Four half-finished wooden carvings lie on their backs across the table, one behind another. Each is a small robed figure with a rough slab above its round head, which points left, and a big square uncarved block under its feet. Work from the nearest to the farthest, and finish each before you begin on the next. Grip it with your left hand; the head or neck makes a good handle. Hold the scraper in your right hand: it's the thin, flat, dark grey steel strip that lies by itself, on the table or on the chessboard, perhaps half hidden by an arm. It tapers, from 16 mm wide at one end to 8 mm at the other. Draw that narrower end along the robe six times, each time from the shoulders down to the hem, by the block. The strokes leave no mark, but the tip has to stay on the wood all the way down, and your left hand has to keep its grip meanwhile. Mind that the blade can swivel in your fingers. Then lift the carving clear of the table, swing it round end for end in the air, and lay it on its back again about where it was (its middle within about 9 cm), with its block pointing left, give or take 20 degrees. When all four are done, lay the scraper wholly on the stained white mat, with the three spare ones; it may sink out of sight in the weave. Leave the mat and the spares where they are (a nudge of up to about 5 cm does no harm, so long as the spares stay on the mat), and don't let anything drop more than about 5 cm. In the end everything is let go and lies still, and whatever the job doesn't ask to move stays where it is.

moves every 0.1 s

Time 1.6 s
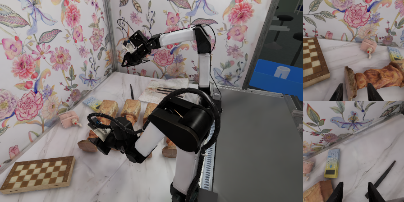C536 R453613497428564528558531576039 L439631374415527545540476589039

R499521512489512487500 L509486537513512491500
R500524512489513486500 L512483538513512490500
R503528512489514484500 L515483539513512488500
R503523511491512486500 L513482535512511490500
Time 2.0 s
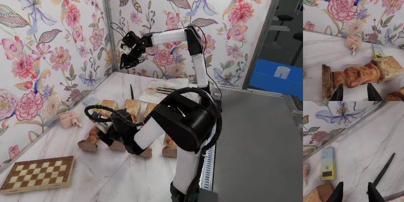C536 R449619500439574528568532566039 L442629384424530558546462580039

R506527511491513484500 L515480536513512489500
R509530511490514483500 L518480537513512487500
R508525510492513485500 L517481533511511488500
R512528509491514484500 L521478535511511487500
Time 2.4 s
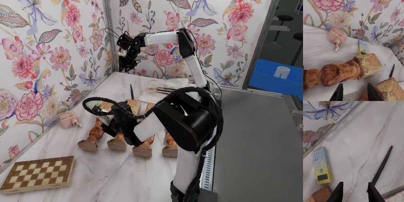C536 R448626502451583526578528556039 L446626394435533568548449571039

R515530509491515482500 L523477534511512486500
R513525508493514484500 L521479530510510488500
R517529508493515483500 L524477530510511486500
R522532507493516481500 L527476530510511485500
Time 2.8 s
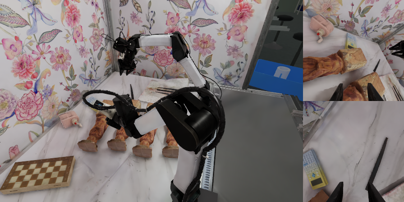C536 R449633504464590524587522544039 L452623402447536576546437562039

R520527506494514483500 L524476527509510487500
R522528507494514482500 L527473527509510486500
R526528505494515481500 L530474527508511484500
R524523505495513483500 L527475523507510486500
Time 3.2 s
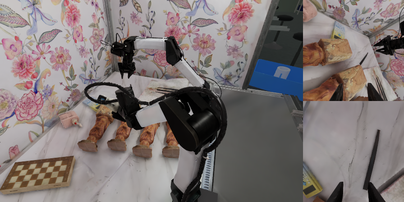C536 R451640505478595522594514532039 L459620410460538583541426554039

R525523504496512483500 L531473523507510485500
R525521503497511484500 L533472522507510483500
R523518503498510485500 L530473519506509485500
R520513503499507488500 L529473517506509486500
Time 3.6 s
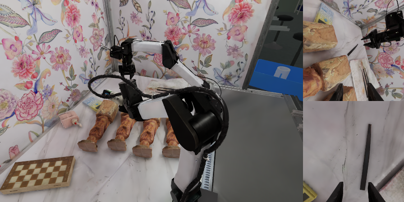C536 R454644506488597520597507524039 L467615417474540588534418547039

R518509503499505490500 L526475513505508487500
R516507504500503492500 L525476512504507488500
R513506504500503493500 L523476511504507490500
R512507504501502494500 L517477508504505493500
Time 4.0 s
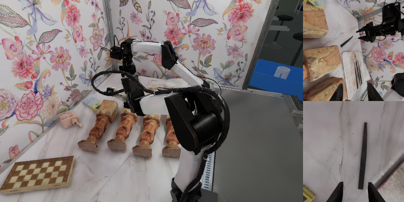C536 R455645506491598519597505522039 L474613420484541590526414544039

R512507503501502494500 L514478506504504495500
R510507503501502494500 L512479506504504496500
R509506502500501495500 L512477506505504496500
R506504501500501497500 L512476506505504497500
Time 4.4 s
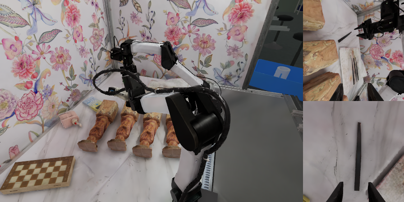C536 R458647507496598520598500521039 L476612421488542590522413544039

R502501500 L512477506505504497500
L512476506505504497500
L510476506505503498500
L507477505505502499500
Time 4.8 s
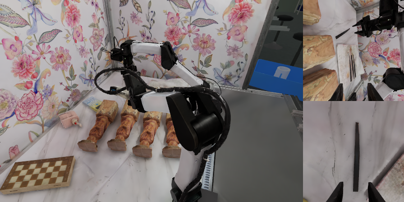C536 R458647507497598520598499520039 L479611422492542590519412543039

R499498499 L505479504504502500500
R498497500 L503480503504502501500
R498497500 L503480503504502502500
R498497500 L503480503505502502500
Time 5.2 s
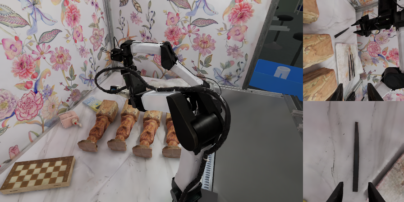C536 R458648507497598520598498520039 L479610422493542591519411542039

R498497500 L502483502504501502500
R498497500 L502488501503501501500
R498497500 L501494501
R498497500
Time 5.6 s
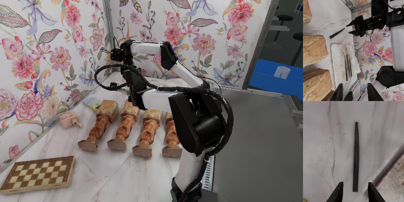C536 R458648507497598520598499520039 L480606423493539592520410539039

R499497500
R499497500
R499497500
R499497499
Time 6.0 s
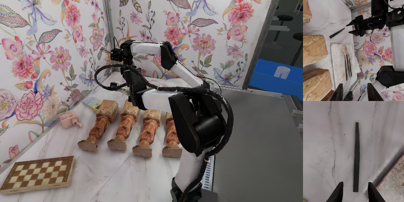C536 R458647507497598520598499520039 L480606423493539592520410539039

R500497499
R500508501497500500500
R501519502494500500500
R502531502492500499500
R503538502491500498500
R500532501492499499500
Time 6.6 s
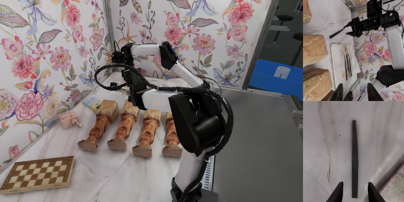C536 R459654508498599515598499518039 L480606423493539592520410539039

R498530500493498500500
R499532498494498499500
R502534497494498497500
R502531498495499497500
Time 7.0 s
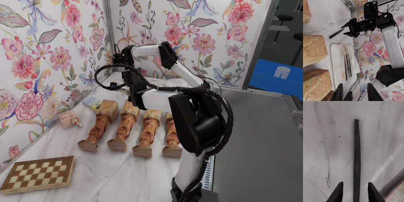C536 R458658508496599512598502518039 L480606423493538592520410539039

R502529498495499498500
R504531498496499497500
R505531497496498496500
R503525498497498497500
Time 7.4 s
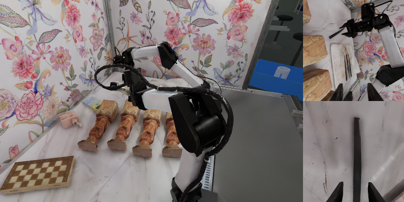C536 R458661508496599511598502518039 L480606423493538592520410539039

R502523498497498497500
R504525498497499497500
R505525497496499496500
R506524497496499496500
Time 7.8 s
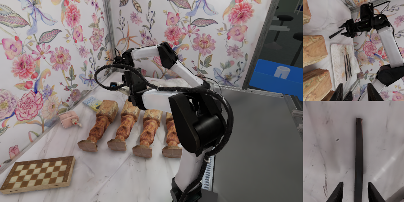C536 R458663509495599511598503518039 L480606423493538592520410539039

R504520497497499496500
R505519497497499496500
R506519497497499496500
R506519497497499496500
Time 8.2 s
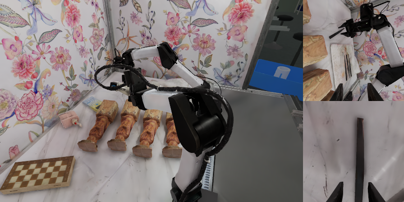C536 R458664508495599511598503518039 L480606423493538592520410539039

R505518497497499496500
R504514498497499497500
R502506499
R502504500
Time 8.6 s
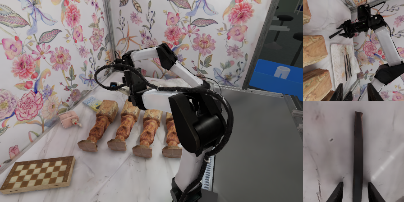C536 R458667508497600508598501519039 L480606423493538592520410539039

R502504500
R502504500
R502504500
R502504500
R502503500
R502503500
R501503500
R502503500
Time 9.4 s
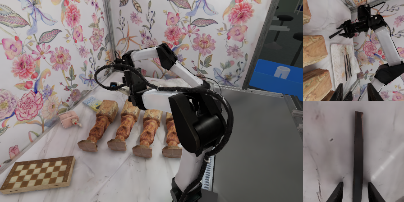C536 R458667508497600508598501519039 L480606423493538592520410539039

R501503500
R502503500
R501503500
R501503500500500499462
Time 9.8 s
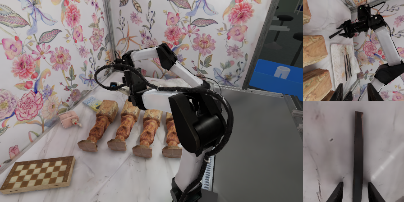C536 R459667508497600508598501519028 L480606423493538592520410539039

R501503500500500499462
R501503499500500499484
R501503499501500499488
R501503499501500499488
R501503499501500499488
R501499499
R501494499
R501482499
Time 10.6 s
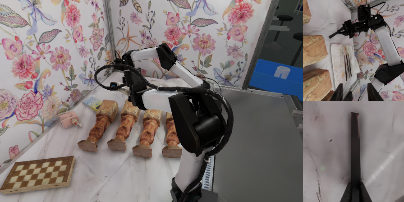C536 R459667508498600508598501519013 L480606423493538592520410539039

R501470499
R501456497501499501490
R502442496501498504490
R501439496502498506490
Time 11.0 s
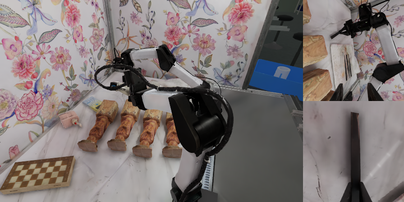C536 R460663508502600506598497520013 L480606423493538592520410539039

R502434490502494508490
R504427484502490510490
R501430486502491511490
R504432479502486512490
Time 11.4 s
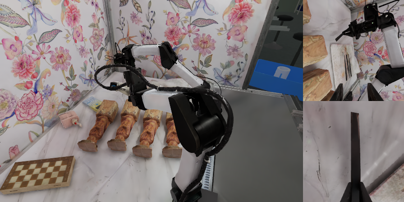C536 R463654506500600506597498526013 L480606423493538592520410539039

R507440469500480513490
R511447460499475514490
R507446458500473518490
R502444460500472522490
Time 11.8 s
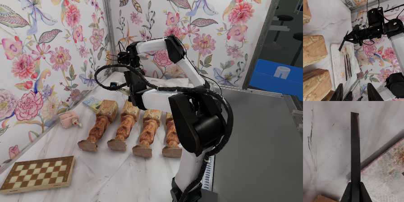C536 R471650494500600500589500545013 L480606423493538592520410539039

R500445462500472523490
R500447462500471523490
R502450461500471523490
R504451459499471522490
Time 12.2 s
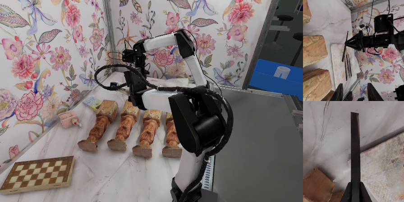C536 R477644482490599496574510566013 L480606423493538592520410539039

R504451458499471522490
R504451458498471522490
R506452458498471522490
R508453457498471521490
